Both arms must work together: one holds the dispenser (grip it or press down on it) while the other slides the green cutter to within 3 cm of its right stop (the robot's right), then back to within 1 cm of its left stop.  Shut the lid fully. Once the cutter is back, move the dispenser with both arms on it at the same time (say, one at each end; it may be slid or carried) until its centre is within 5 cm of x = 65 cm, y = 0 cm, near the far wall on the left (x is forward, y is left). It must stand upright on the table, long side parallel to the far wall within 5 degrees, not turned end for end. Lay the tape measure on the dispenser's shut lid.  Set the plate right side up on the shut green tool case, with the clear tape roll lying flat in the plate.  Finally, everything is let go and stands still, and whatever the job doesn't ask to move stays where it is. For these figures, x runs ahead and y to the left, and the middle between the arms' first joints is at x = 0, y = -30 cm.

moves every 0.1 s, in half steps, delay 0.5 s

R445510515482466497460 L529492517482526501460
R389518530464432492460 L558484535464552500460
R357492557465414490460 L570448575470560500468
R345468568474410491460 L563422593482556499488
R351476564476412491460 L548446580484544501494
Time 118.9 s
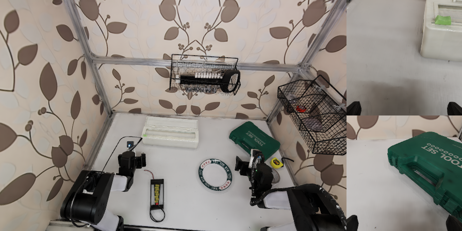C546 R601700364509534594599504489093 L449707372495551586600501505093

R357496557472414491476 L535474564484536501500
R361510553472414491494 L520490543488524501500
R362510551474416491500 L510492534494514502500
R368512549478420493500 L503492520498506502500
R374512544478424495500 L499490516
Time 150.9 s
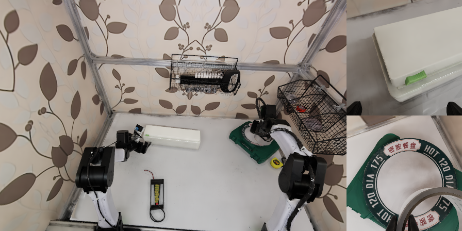C546 R624685401526581552589501455011 L459706395543554572586499449091

R495556518
R495554512498502498490
R494556504
R494552500494502498490
R494550498492502498490
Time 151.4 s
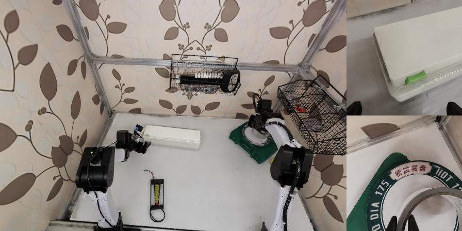C546 R625690411526581552589501455011 L459706395543554572586499449091

R494542500494502498527
R492538500494502498527
R494538500494502498520
R492540500494502498500
R492540500494502498500
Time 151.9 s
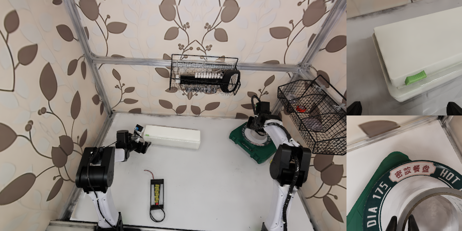C546 R625692411526581553589501455011 L459706395543554572586499449091

R492538498494500498500
R494532496494500500500
R498516498
hold
R502496502
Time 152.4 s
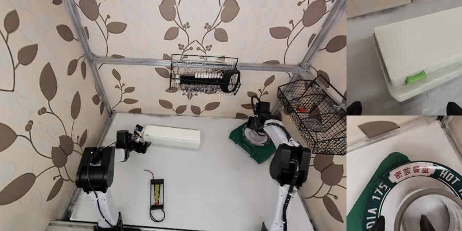C546 R625693412527581553589501454037 L459706395543554572586499449091

R502494502
R500496500
R500496500
R502496500
R502496500
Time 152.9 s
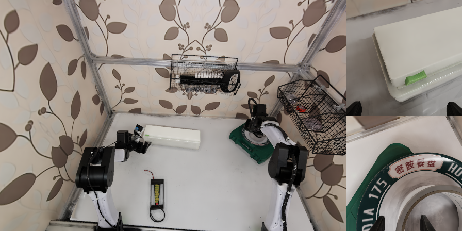C546 R624698411527582550589499454037 L459706395543554572586499449091

R500496500
hold
R500496500
R499480488494500500500
R497462478488500501500
R499432488496500500500
R502414500504502498500
R506422506516504493500
R510428509525506489500
R512444495535508482540
R511440487547508478540
R513438471555508473522
R514432469563506471500
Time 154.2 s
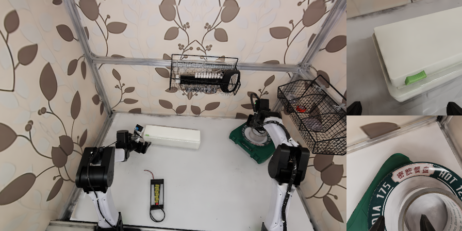C546 R625687413528581552589500454037 L459706395543554572586499449091

R522434453565504471500
R527438443563500469500
R534446424557494471500
R543454410553490473500
R559474395539488480500
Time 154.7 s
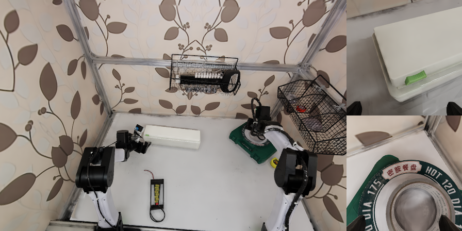C546 R627688404538569562586498449078 L459706395543554572586499449091

R560492389527482487500
R557514401512478495500
R549536409498474502500
R539542436490476506500
R526546455486478509500
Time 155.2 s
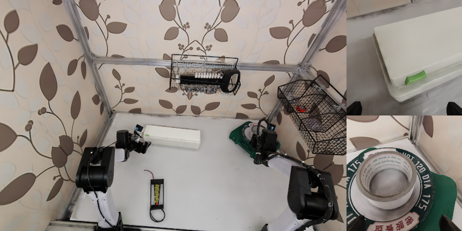C546 R633693381545549575586498450078 L459706395543554572586499449091

R511534477488482509500
R505536488488486509500
R502528494490490506500
R506512500494494502500
R506498504
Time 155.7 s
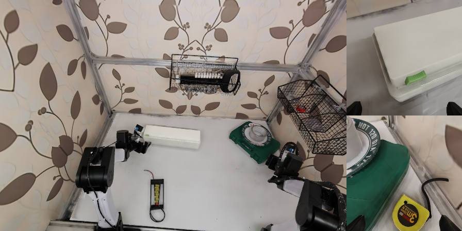C546 R647701361541552575588499452078 L459706395543554572586499449091

R504492506
R502496504
R502496504
R502498504
R502496504
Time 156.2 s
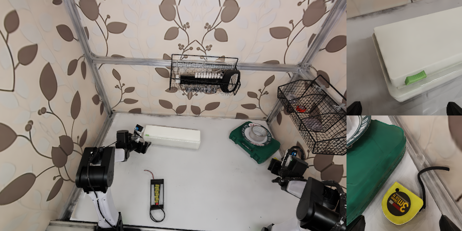C546 R648706359537558573589500455078 L459706395543554572586499449091

R502498504
R500498502
hold
hold
hold
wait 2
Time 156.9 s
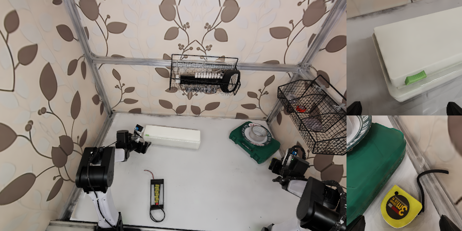C546 R649706360536557574590499457078 L459706395543554572586499449091

R511508517506500498500
R520516535512502493500
R522532541510500496500
R518534537510500496500
R512524531508500496500
R507518526508500496500
R503510518506500498500
